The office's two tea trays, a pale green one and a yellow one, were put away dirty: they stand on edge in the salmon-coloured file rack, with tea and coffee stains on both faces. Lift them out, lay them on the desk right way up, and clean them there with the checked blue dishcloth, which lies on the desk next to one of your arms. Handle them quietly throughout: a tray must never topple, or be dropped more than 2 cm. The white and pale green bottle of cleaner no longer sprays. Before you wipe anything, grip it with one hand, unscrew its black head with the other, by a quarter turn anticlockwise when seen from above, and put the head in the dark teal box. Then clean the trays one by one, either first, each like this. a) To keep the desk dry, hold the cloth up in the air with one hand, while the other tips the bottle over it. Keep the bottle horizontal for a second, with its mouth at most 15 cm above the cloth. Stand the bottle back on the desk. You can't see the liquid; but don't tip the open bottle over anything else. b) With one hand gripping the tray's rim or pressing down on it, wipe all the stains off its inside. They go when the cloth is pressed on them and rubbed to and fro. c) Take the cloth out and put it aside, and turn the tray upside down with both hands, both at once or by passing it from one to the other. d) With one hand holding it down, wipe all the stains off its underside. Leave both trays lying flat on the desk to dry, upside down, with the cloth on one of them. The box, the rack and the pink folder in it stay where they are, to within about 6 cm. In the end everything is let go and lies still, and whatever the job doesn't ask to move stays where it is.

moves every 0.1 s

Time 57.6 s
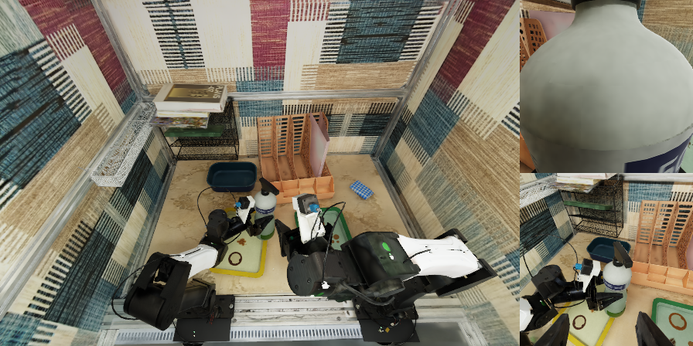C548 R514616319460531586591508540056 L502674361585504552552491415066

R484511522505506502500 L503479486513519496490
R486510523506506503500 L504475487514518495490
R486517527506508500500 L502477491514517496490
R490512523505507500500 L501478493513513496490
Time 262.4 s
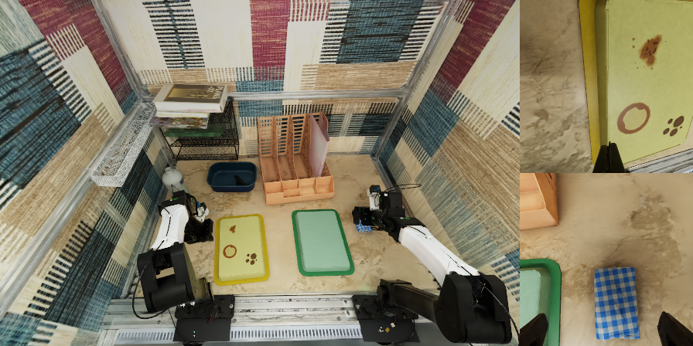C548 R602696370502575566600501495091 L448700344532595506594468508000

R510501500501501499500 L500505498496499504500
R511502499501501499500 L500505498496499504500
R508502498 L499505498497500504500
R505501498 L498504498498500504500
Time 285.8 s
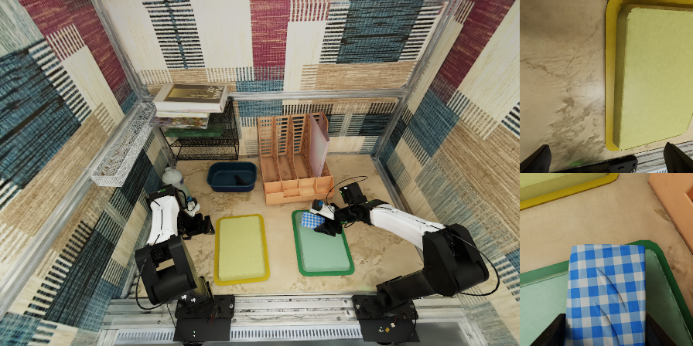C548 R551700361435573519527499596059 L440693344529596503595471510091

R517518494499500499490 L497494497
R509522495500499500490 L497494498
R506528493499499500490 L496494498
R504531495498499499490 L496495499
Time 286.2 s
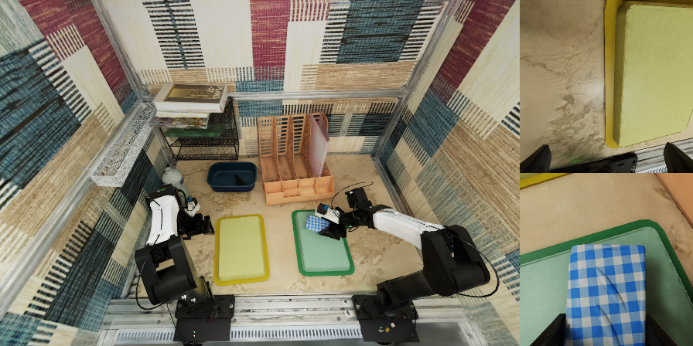C548 R557706360436574521530500595059 L440692344529596502595471509091

R500522497 L497497499
R499515498 L498498499
R499508498
R500508497
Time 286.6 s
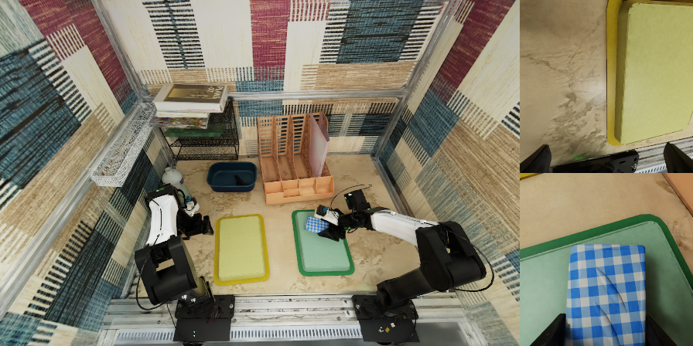C548 R557709361436574521530499595059 L439692343528596502596472509091

R500509495498498499533
R500509494497498499533
R500508494497498499528
R500506495
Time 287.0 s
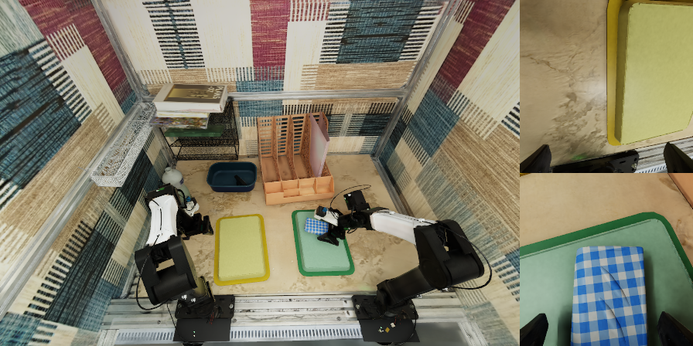C548 R557710360436574520529499596090 L439691343528596502596472509091

R500504496
R500502497
R500502497
R502488493497500500500
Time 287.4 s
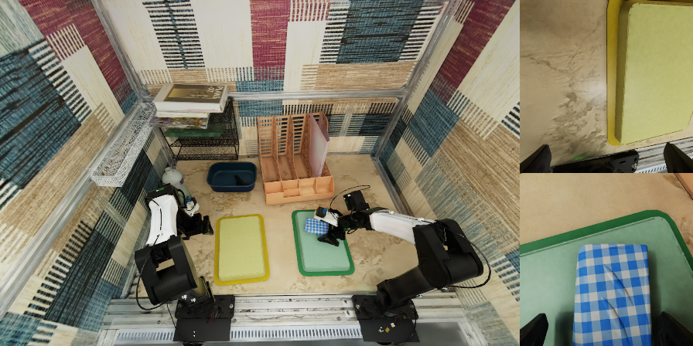C548 R557711359436574519528501596090 L439691343528596502596472509091

R503475490495500499500
R506460492497500500500
R508446499
R510447500503500501500
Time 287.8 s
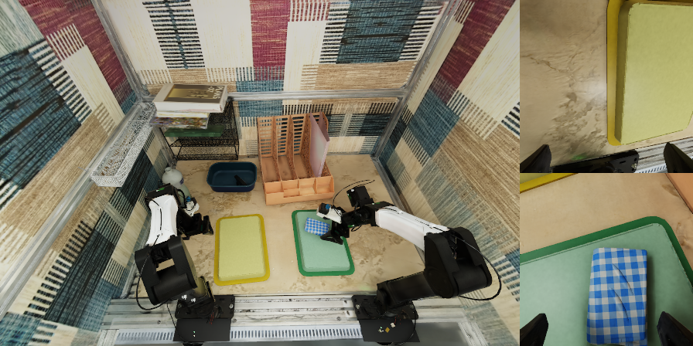C548 R558701358436575517528503596090 L439691343528596502596472509091

R509463498
R509471495
R509475495
R509472498502500500500
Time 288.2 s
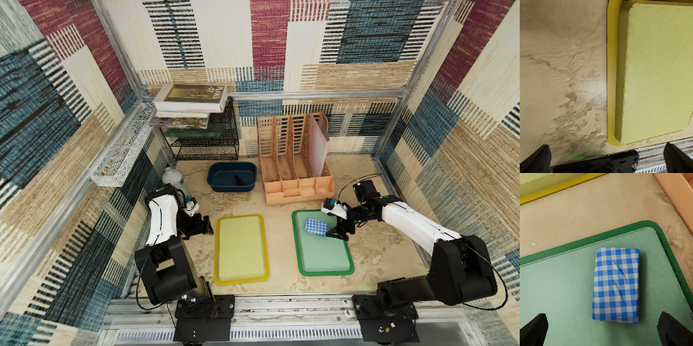C548 R561694357436576515528505596090 L439691343528596502596472509091

R507471500504500501500
R505474500504500501500
R505477501503500501500
R504479501503500501500
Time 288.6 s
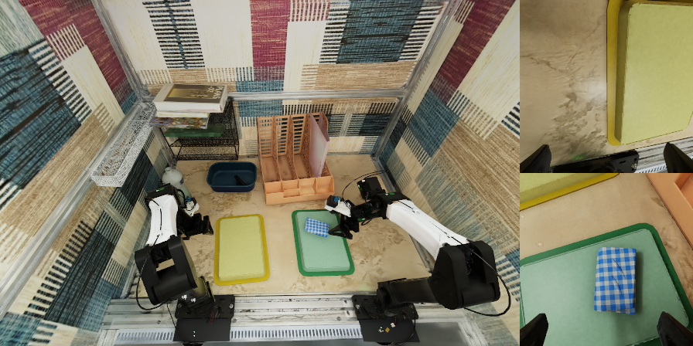C548 R563690356436575515528504596090 L439691343528596502596472509091

R504479502504500501500
R504478502504500500500
R504478503504501500500
R503480503504501501500
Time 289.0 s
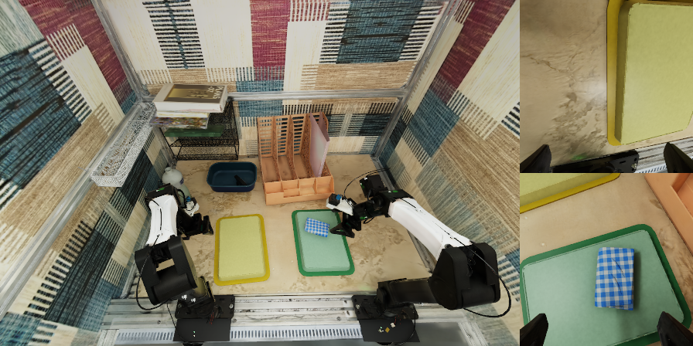C548 R563687356436575515528504596090 L439691343528596502596472509091

R502484502504501501500
R502487502504500501500
R501487503504500500500
R501487503504501500500
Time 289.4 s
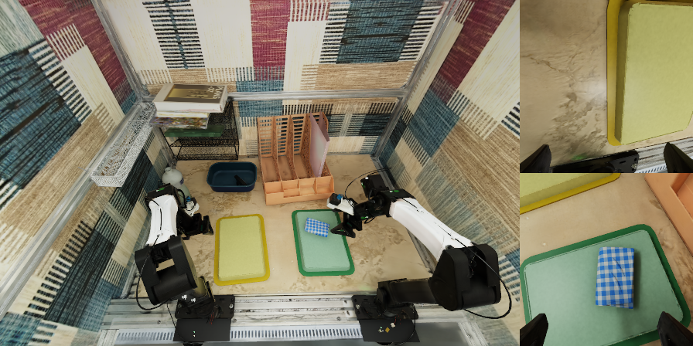C548 R564686356436575515528504596090 L439691343528596502596472509091

R501487504504501500500
R501489504504501500500
R501493503
R501498501
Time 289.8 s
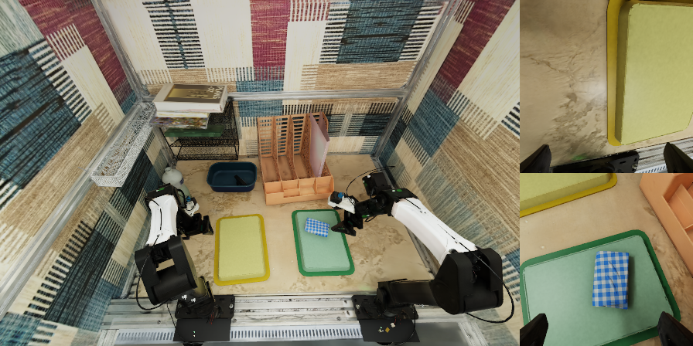C548 R564683357435574518528501596090 L439691344528596502596472509091

hold
hold
hold
hold
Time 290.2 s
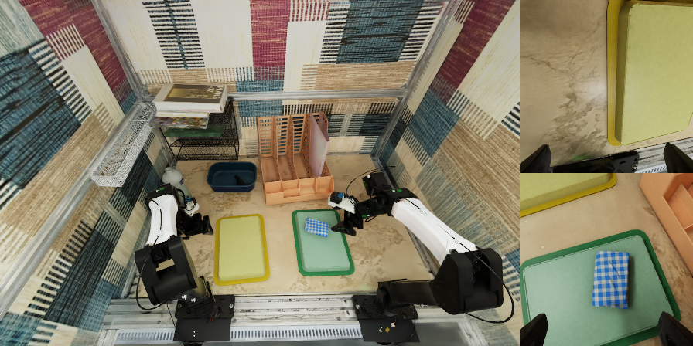C548 R564683357435574518528501596090 L439691344528596502596472509091

hold
hold
hold
hold
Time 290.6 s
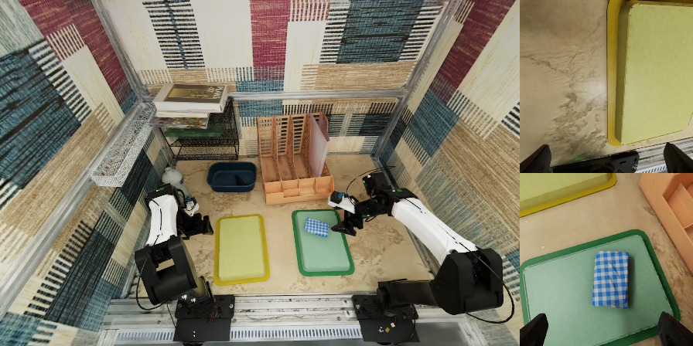C548 R564683357436574518528501596090 L439691344528596502596472509091

hold
hold
hold
hold
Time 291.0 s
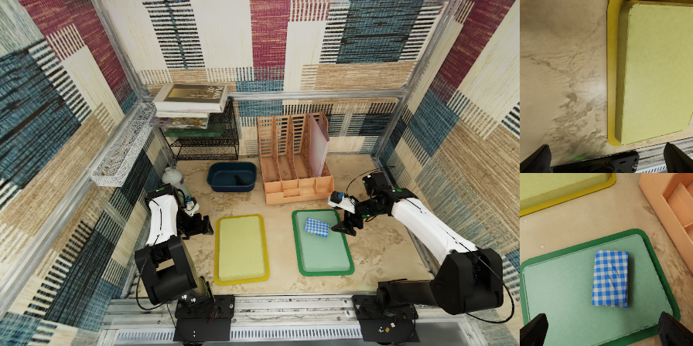C548 R564683357436574518529501596090 L439691344528596502596472509091

done
